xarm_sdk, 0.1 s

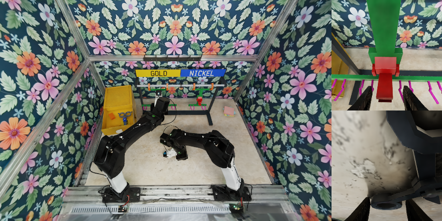R 218 -59 16, 2 -36 -93, 100 6 -1, 52. L 459 99 240, 88 2 -47, 2 -100 -1, 42. Camera -117 68 886, 63 -1 -77, -1 -100 0
right.set_servo_cartesian([217.7, -59.2, 15.8, -179.6, 20.9, 93.8])
right.set_gripper_position(494)
left.set_servo_cartesian([459.2, 99.1, 240.4, -178.7, -62.2, -0.2])
left.set_gripper_position(398)

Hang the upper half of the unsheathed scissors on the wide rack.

right.set_servo_cartesian([216.7, -58.4, 14.7, -179.4, 20.6, 93.7])
right.set_gripper_position(502)
left.set_servo_cartesian([466.2, 98.7, 248.3, -181.0, -63.3, 1.1])
left.set_gripper_position(407)
